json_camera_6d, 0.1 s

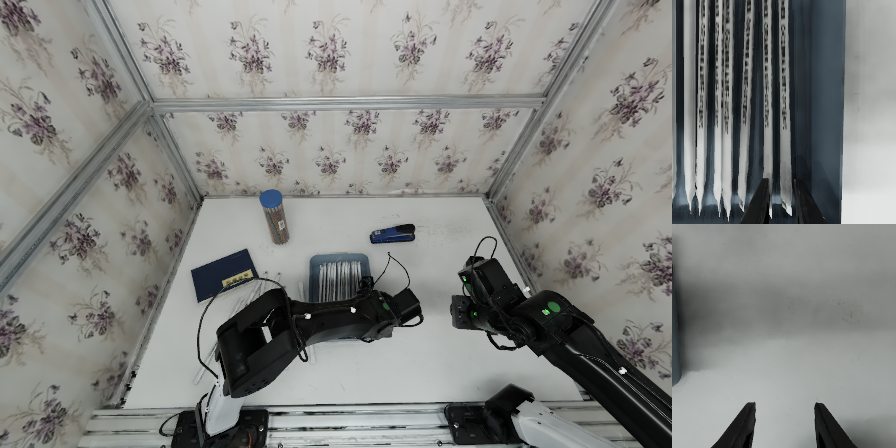R 292 198 649, 4 22 97, 100 5 -5, 39. L 79 270 766, -3 33 94, 100 -2 4, 16. Camera 789, 0 -65 -76
{"right": {"position": [0.292, 0.198, 0.649], "rotation": [0.065, -0.973, 0.219, 0.997, 0.055, -0.051], "gripper": 0.039}, "left": {"position": [0.079, 0.270, 0.766], "rotation": [-0.027, -0.945, 0.327, 0.999, -0.015, 0.038], "gripper": 0.016}}

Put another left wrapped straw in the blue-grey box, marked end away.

{"right": {"position": [0.292, 0.198, 0.649], "rotation": [0.065, -0.973, 0.220, 0.997, 0.055, -0.049], "gripper": 0.040}, "left": {"position": [0.079, 0.263, 0.760], "rotation": [-0.029, -0.947, 0.321, 0.999, -0.020, 0.033], "gripper": 0.016}}
